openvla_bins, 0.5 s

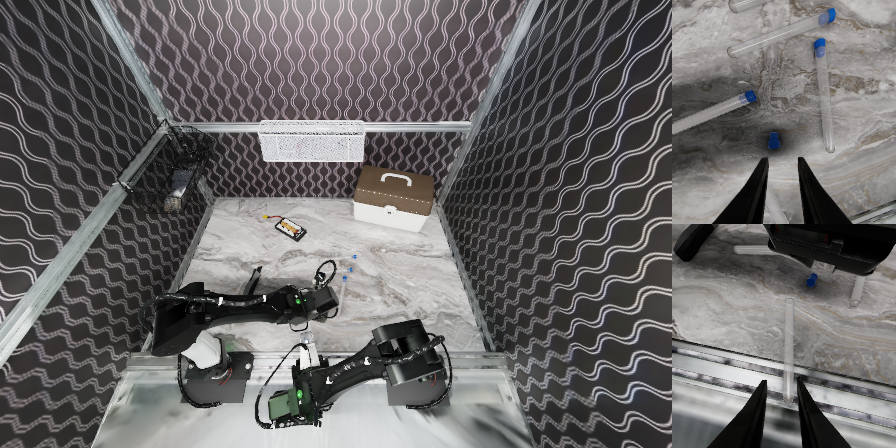R -80 411 747, -15 -1 99, 98 -13 15, 30. L -60 285 842, 18 24 96, 96 18 -22, 31. Camera 891, 0 -63 -78

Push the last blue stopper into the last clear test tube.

128 129 128 128 128 129 82 128 128 128 128 128 127 82
